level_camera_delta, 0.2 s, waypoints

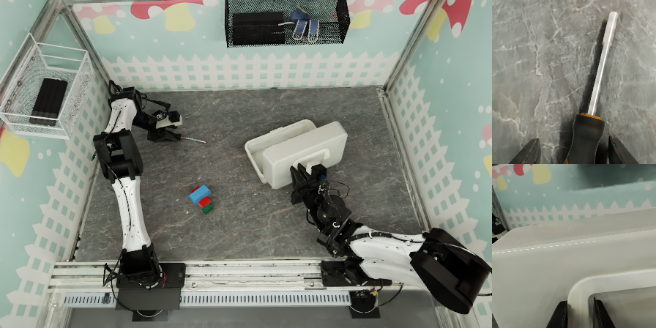R 133 771 428, -38 2 93, 92 13 37, 19. L -294 924 675, 61 78 13, 4 14 -99, 51. Camera 948, -2 86 50, 100 2 0

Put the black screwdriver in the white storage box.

R501498500501500500481 L499509498499502501499
